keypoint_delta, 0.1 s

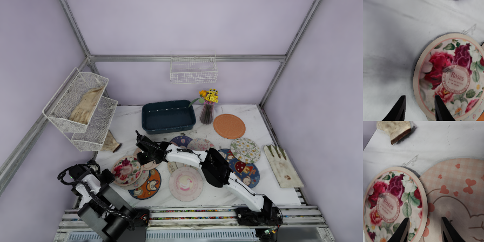R -219 826 413, -57 79 24, 72 34 61, 40. L -367 829 301, 4 88 47, 78 -32 54, 34. Camera 877, 0 77 64, 100 0 0

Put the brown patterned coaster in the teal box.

R498508495504501507499497501 L500504502506492511498497511
